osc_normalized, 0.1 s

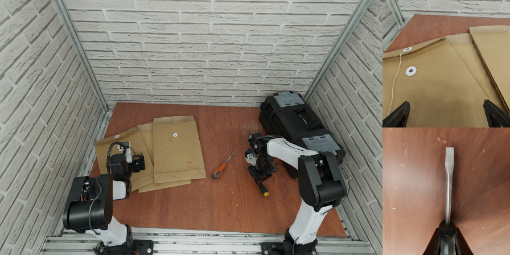R 278 -242 25, -16 -9 -98, 36 -93 3, 18. L 374 347 59, 89 7 -46, 7 -100 0, 94. Camera -120 70 889, 63 0 -78, 1 -100 1

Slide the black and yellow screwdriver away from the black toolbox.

[-0.010, 0.005, -0.005, 0.003, 0.003, -0.020, 1.00, 0.000, 0.000, 0.000, 0.000, 0.000, 0.000, -1.00]
